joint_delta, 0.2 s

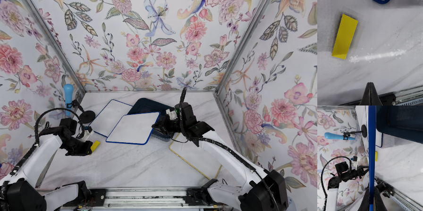R joints 29 74 58 -21 -36 70, 269 -41 235, 27 83 -49, -22 -44 -87, 6. L joints 10 71 50 -67 12 15, 193 308 96, 7 -20 -98, -7 -98 19, 0. Camera -62 -58 794, 64 -1 -77, -1 -100 0

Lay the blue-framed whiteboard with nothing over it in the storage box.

R374544565486368422494 L507493500526441495500
